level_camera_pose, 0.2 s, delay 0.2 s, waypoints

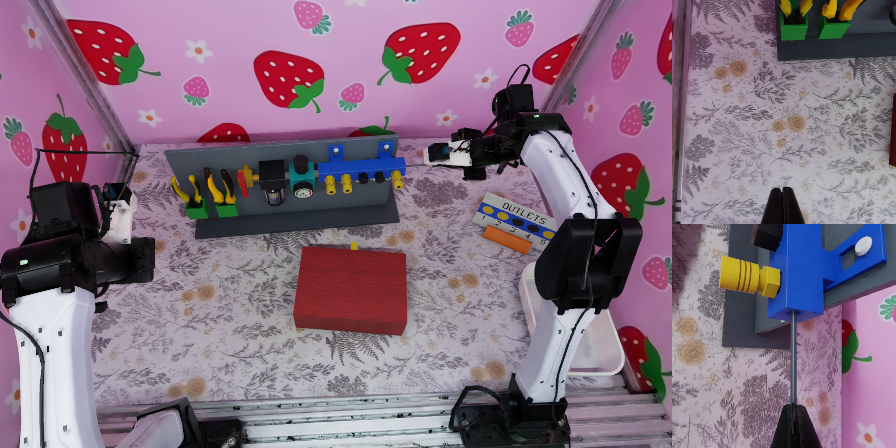R 227 668 593, -61 70 36, -9 -51 85, 3. L -321 611 325, -3 87 49, 100 0 5, 0. Camera 874, 1 84 55, 100 -1 0
R557667398439570536491449585003 L420653331497587549600500505000

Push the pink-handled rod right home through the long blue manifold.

R553667398439571536490449585000 L420653331497587549600501505000
